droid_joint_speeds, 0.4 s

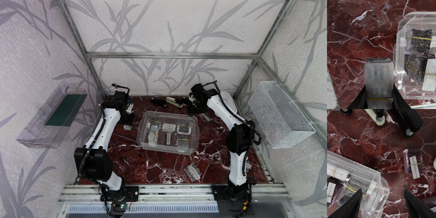R joints 21 120 116 -69 3 5, 438 -140 156, 29 6 -96, 28 -96 2, 74. L joints -4 90 86 -68 1 3, 343 274 187, 30 -4 -95, -14 -99 0, 36. Camera -120 76 883, 63 -1 -77, -1 -100 1

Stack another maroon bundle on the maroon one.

[-0.29, 0.18, 0.21, -0.03, -0.17, -0.48, 0.21, 0.00, 0.00, 0.00, 0.00, 0.00, 0.00, 0.75]
